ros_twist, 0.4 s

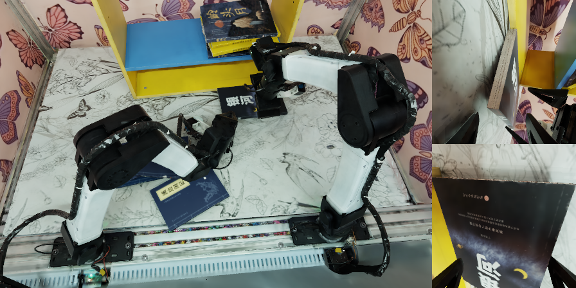R 395 -184 47, 30 1 -95, -95 -7 -30, 94. L 337 -79 36, 85 -40 -35, 31 -16 94, 54. Camera -115 2 710, 49 -4 -87, -8 -100 0

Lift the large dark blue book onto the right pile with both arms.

right_twist: {linear: {x: 0.000, y: 0.000, z: -0.001}, angular: {x: -0.01, y: -0.01, z: -0.01}}
right_gripper: {position: 0.094}
left_twist: {linear: {x: 0.000, y: 0.000, z: 0.000}, angular: {x: 0.00, y: 0.00, z: 0.00}}
left_gripper: {position: 0.054}
